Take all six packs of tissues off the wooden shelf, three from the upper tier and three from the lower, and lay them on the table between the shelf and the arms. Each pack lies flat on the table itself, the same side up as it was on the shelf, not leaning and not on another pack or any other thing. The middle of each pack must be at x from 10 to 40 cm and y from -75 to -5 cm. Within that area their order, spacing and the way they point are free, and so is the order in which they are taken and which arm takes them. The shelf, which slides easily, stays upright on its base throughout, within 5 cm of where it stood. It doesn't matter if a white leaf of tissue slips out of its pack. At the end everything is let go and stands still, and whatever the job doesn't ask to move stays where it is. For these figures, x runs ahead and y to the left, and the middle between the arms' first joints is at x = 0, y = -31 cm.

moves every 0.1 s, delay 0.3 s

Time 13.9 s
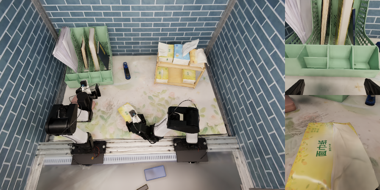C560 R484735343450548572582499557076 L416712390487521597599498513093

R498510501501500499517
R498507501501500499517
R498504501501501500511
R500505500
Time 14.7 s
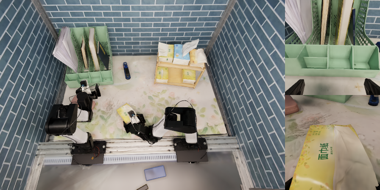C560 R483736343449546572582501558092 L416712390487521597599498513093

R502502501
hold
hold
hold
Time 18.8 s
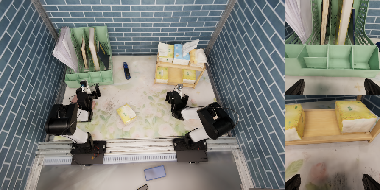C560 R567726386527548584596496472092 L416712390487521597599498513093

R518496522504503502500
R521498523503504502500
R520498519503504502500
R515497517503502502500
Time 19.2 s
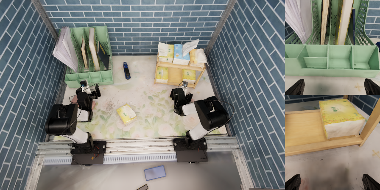C560 R576728392534548581593496463092 L416712390487521597599498513093

R507497512
R504497512
R502497513502498501500
R503497514
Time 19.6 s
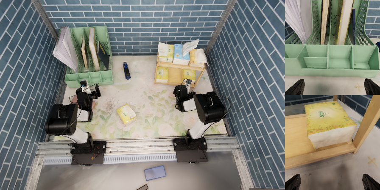C560 R583729396540548578590497456092 L416712390487521597599498513093

R503497513
R503498512502498501500
R503498512502497501500
R503498512502497501500
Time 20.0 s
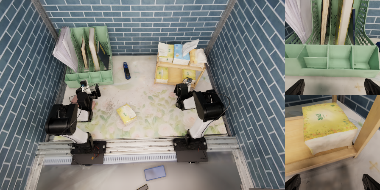C560 R584730399540548578590497456092 L416712390487521597599498513093

R501497509502497501500
R499496507502497501500
R498496505502497501500
R499496505
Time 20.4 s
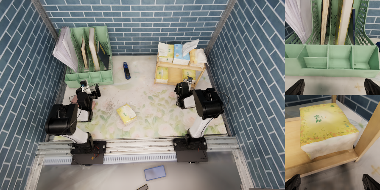C560 R585730401540548578590497456092 L416712390487521597599498513093

R499496505
R499497504
R499497504
R500498503
R500499502
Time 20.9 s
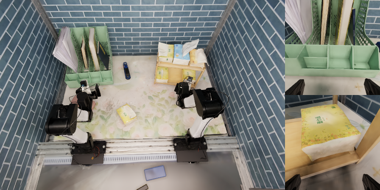C560 R585730402539547579590498457092 L416712390487521597599498513093

hold
hold
hold
R507501509
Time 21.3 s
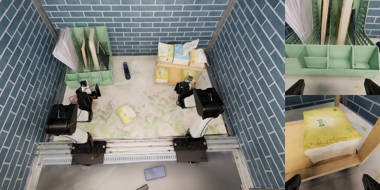C560 R585729403537546580591499458092 L416712390487521597599498513093

R513502519499499500500
R512502517
R506501518
R500502518
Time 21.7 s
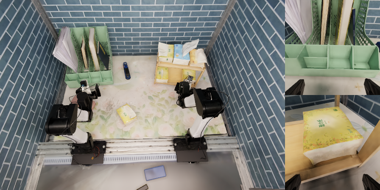C560 R587730405538547580591499458092 L416712390487521597599498513093

R499502515
R500503513
R502505509
R502506509
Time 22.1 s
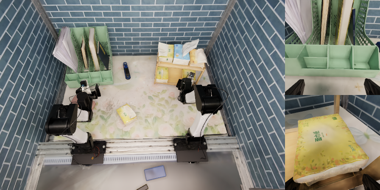C560 R588729413537545581591500459092 L416712390487521597599498513093

R500508507497498500500
R498508505497496500500
R497508505497495500500
R497506505498495500500
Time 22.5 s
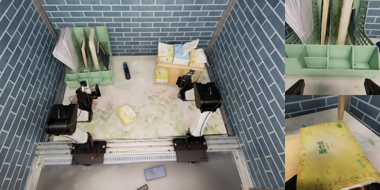C560 R589729417536545582591500459092 L416712390487521597599498513093

R495504506498493500500
R494503506499490500500
R494502505499492500500
R495502503500494500500
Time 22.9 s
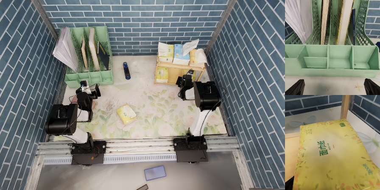C560 R589730418533546582593499463092 L416712390487521597599498513093

R495501502500496500500
R497500501
R498500501
hold
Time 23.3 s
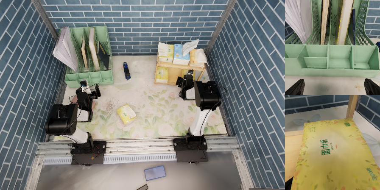C560 R588731419528547584595499469092 L416712390487521597599498513093

hold
hold
hold
hold
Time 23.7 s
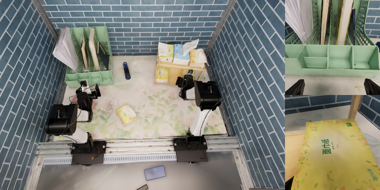C560 R587731419527547584595499470092 L416712390487521597599498513093

R500500500500500500494
R500500500500500500494
R500500500500500500488
R500501500500501500488
R500501500500501500488
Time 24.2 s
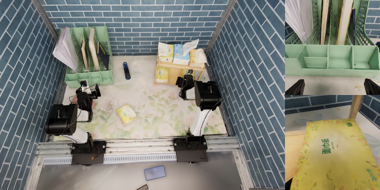C560 R587731419527547584596499470087 L416712390487521597599498513093

R500500500500501500488
R500501499500500500488
R500501499500500500488
R499501499500500500488
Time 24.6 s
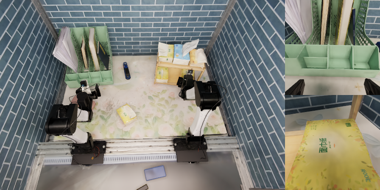C560 R587731419527547584596499470072 L416712390487521597599498513093

R499501499499500500494
R500501499500500500494
R501494499500500500494
R500487499499500500504
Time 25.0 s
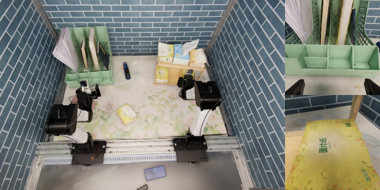C560 R587731419527547584596499470069 L416712390487521597599498513093

R499485496503500499500
R498485493505500498500
R498484492508500498500
R499482492510501497500
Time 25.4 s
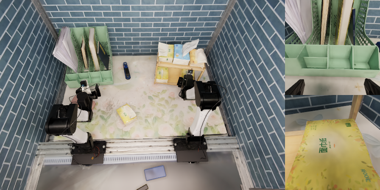C560 R587731419527547584596499470070 L416712390487521597599498513093

R498480492511501496500
R497478493512501496500
R498478496511501497500
R499479498509501497500
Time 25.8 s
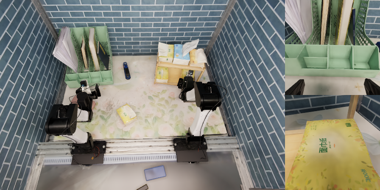C560 R587731416527544586595499470070 L416712390487521597599498513093

R500482499507501498500
R500484500505501498500
R500485500505501498500
R500486500504501498500
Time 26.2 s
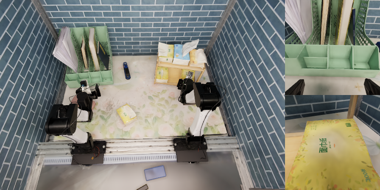C560 R586729415528539588596499470070 L416712390487521597599498513093

R500487500504500499500
R500489500503500499500
R500492500
R500497500
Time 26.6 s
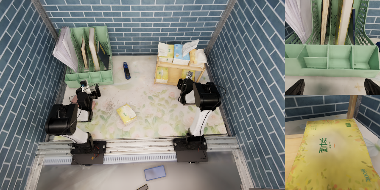C560 R586727415528537589595498470070 L416712390487521597599498513093

hold
hold
hold
hold
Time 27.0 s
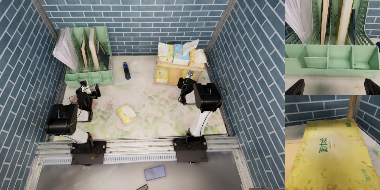C560 R587725416529534589595499470070 L416712390487521597599498513093

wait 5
R491499488500497500500
R483496475499494501500
R482494476500494501500
R480487477502492501500
R478489476502491501500
R475493469500490501500
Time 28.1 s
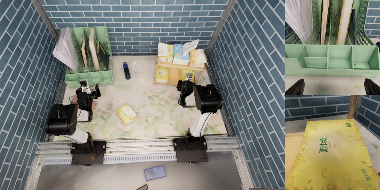C560 R583725408526536590596498473070 L416712390487521597599498513093

R471491469500489501500
R469491470500488501500
R469495470499488500500
R468501471497488500500
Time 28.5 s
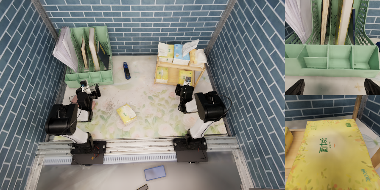C560 R576721399518535592598499481070 L416712390487521597599498513093

R465504472495487500500
R464505474495487499500
R463508478494487499500
R462511482493487499500
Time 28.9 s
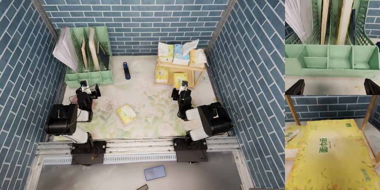C560 R565717389505533594600500495070 L416712390487521597599498513093

R463513484493488499500
R462513488494488499500
R461511492495488500500
R460510496495488500500
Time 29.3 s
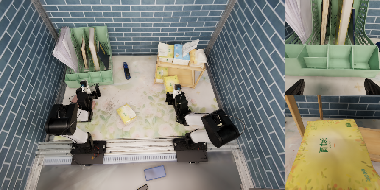C560 R551718383488535593599498513070 L416712390487521597599498513093

R458509501496488500500
R454505505497487501500
R453505506498487502500
R451504507498486502500
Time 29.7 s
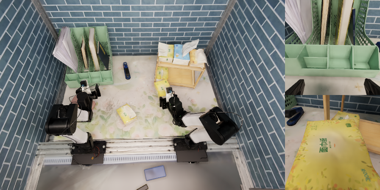C560 R538722379476541588596497528070 L416712390487521597599498513093

R450504507499485503500
R450504507499484503500
R450507506499483502500
R450509506499483501500
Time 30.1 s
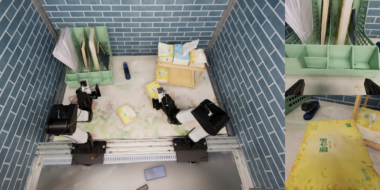C560 R525725379465545582591497541070 L416712390487521597599498513093

R450510506500483501500
R463507504500487502500
R469508503500488502500
R473508503500490502500
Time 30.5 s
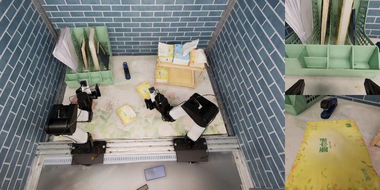C560 R511729380453547575584498554070 L416712390487521597599498513093

R472510504500490501500
R474509503500490501500
R478507502500491501500
R481505502500492502500
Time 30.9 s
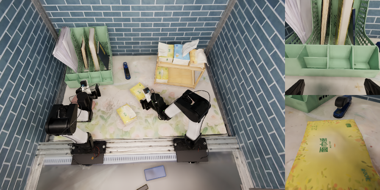C560 R504733380447547570579498561070 L416712390487521597599498513093

R482505502500493502500
R483506502500494501500
R485505502500495501500
R488506502500496501500
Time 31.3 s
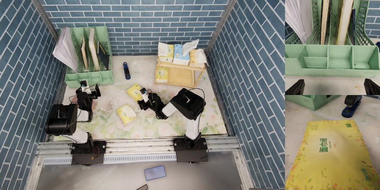C560 R500735381442548566575499566070 L416712390487521597599498513093

R491508502500496501500
R493507502500497501500
R494507501499497501524
R495506501499498501524
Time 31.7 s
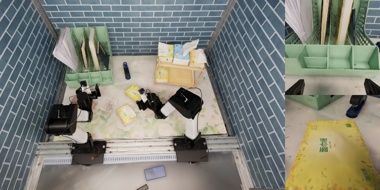C560 R498736381441547565573498568070 L416712390487521597599498513093

R495506501499498501515
R496508500
R496509500498498499500
R497508499498498499500
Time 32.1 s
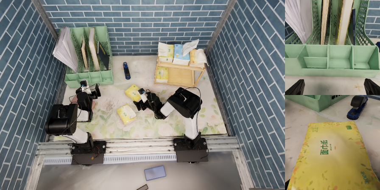C560 R497735381440545566573498568092 L416712390487521597599498513093

R498505500
R500504499
R501503499
R501502500
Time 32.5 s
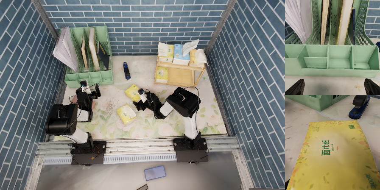C560 R496737381439546564572499570092 L416712390487521597599498513093

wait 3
R508480493
R515459485
R527453488500508500500
R535457495501515501500
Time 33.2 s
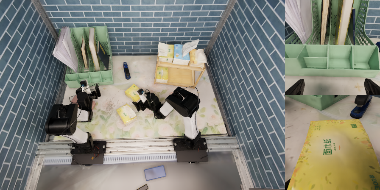C560 R496738381439547563571499570092 L416712390487521597599498513093

R545486503497520499500
R554508507494524496500
R547512507494520497500
R546505511497521499500
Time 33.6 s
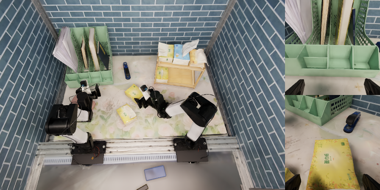C560 R502720379441542569576499565092 L416712390487521597599498513093

R546500512499521501500
R541498511500519501500
R543499513500520501500
R545500514500521501500
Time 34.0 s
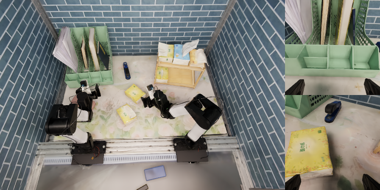C560 R515724382456548576586498550092 L416712390487521597599498513093

R540500512501519502500
R541502514501520502500
R541504517501521502500
R536503516501519502500
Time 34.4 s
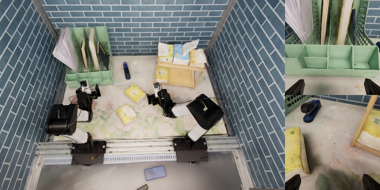C560 R526725388471548583594498534092 L416712390487521597599498513093

R532504518501519501500
R526499519503517502500
R524497522504517502500
R522496520504516503500
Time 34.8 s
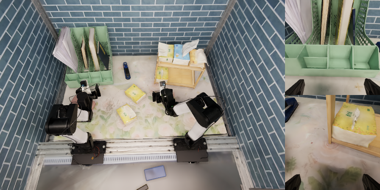C560 R536728392485550585598497519092 L416712390487521597599498513093

R516494514504512503500
R510493513504508503500
R507494513503506502500
R506495514503505502500
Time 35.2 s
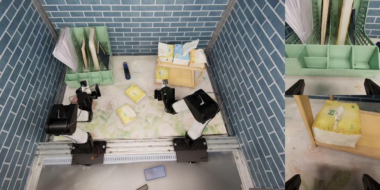C560 R541730397495549587600497508092 L416712390487521597599498513093

R506495513503504502500
R505496512502504502500
R504496512502503502500
R502496512502502502500
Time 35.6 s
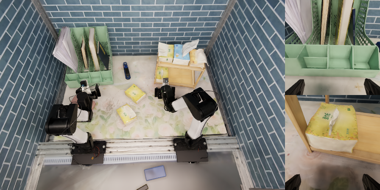C560 R542730400497549587600497505092 L416712390487521597599498513093

R502497507502502501500
R502497504
R502495503502502501500
R502494503502502501500
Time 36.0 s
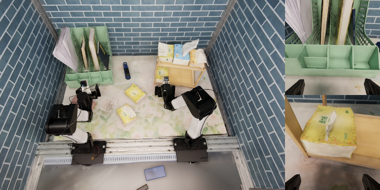C560 R542730403498549587600498504092 L416712390487521597599498513093

R502494503502502501500
R502495503502502501500
R502496502
R502496502
R502497501
R502498501
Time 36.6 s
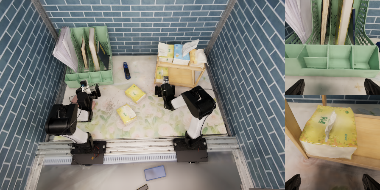C560 R542730403498548588600498504092 L416712390487521597599498513093

hold
hold
hold
hold
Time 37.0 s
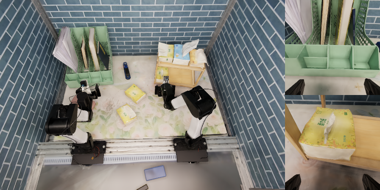C560 R543730404499547588600498503092 L416712390487521597599498513093

hold
R498501509500494501500
R497503519500489500500
R496503526500489500500
R493506525499490499500
R490507515499492499500
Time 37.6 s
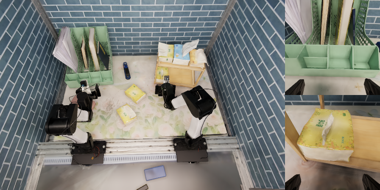C560 R544729407498546589600500503092 L416712390487521597599498513093

R491507511498493498500
R494509509497494498500
R495509510497495498500
R496511508497497498500
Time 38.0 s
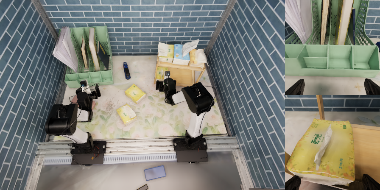C560 R544728414494545589600501506092 L416712390487521597599498513093

R496515505496498497500
R497516504495499497500
R499515504495501497500
R501514503495504498500
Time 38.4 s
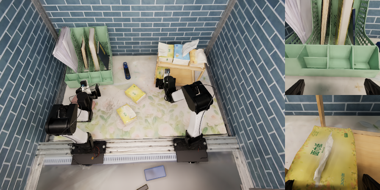C560 R543727418493543590600501507092 L416712390487521597599498513093

R502514500495503497500
R501515497495502498500
R501515496495501498500
R500515496495500498500
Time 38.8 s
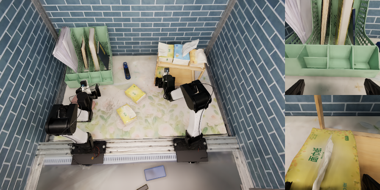C560 R544727421496543590600501504092 L416712390487521597599498513093

R499515496495499498500
R499514496496499498500
R499512496496499498500
R499507497
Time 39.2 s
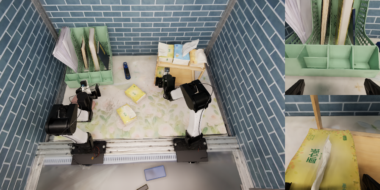C560 R544728421497544590600500503092 L416712390487521597599498513093

R499503498
hold
hold
hold
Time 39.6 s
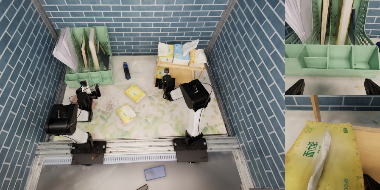C560 R544731420498547588600499503092 L416712390487521597599498513093

R499500500500500500494
R499500500500500500494
R499500500500500500488
R499500500500500500488
R500500500500500500488
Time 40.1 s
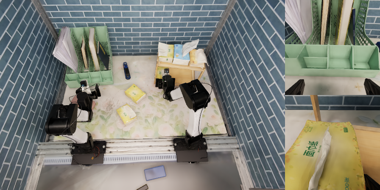C560 R544731420498547588600499503087 L416712390487521597599498513093

R500500500500500500488
R500500500500500500488
R501500500500500500488
R500500500500500500488
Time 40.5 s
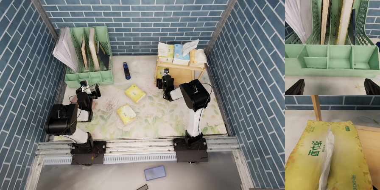C560 R544731420498547588600499503072 L416712390487521597599498513093

R500500500500500500488
R500501500500500500494
R500501500500500500494
R500494500500500500494
